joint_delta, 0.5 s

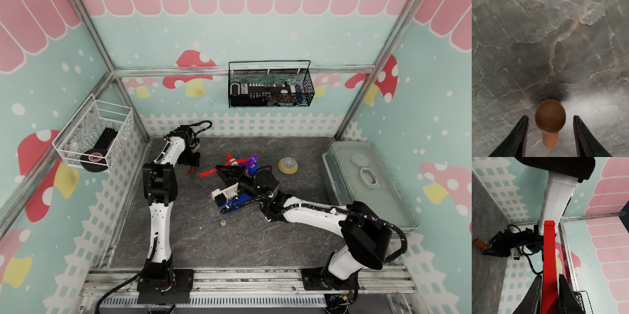R joints 51 93 55 41 -6 -84, 303 102 292, 54 84 5, 4 -9 100, 17. L joints -4 140 125 -64 3 13, 519 267 38, 19 -6 -98, -27 -96 1, 48. Camera -115 47 883, 63 -1 -78, -1 -100 0

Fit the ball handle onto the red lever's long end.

R500500500500500500489 L499521494523497504499
